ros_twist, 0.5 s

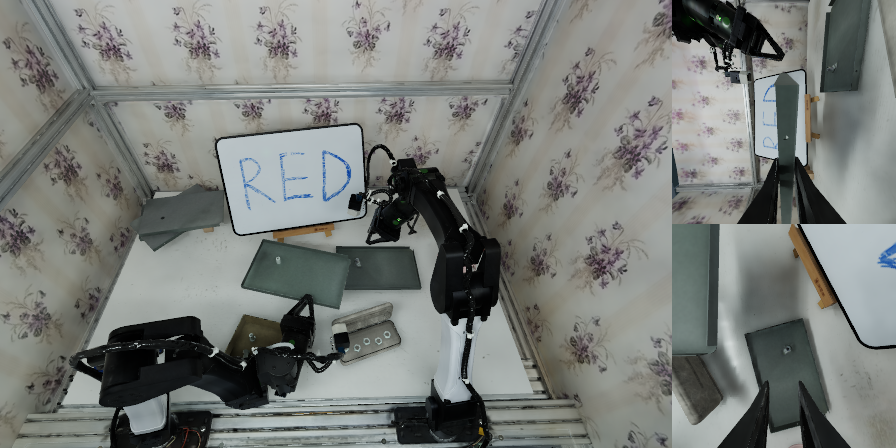R 415 -174 156, 11 48 -87, 97 -26 -2, 26. L 232 -12 147, 97 -25 -1, 0 1 -100, 12. Camera -146 -66 863, 65 -2 -76, -2 -100 0

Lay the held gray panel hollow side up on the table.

right_twist: {linear: {x: -0.018, y: 0.127, z: 0.045}, angular: {x: -0.05, y: -0.01, z: 0.01}}
right_gripper: {position: 0.026}
left_twist: {linear: {x: 0.000, y: 0.000, z: 0.000}, angular: {x: 0.00, y: 0.00, z: 0.00}}
left_gripper: {position: 0.000}
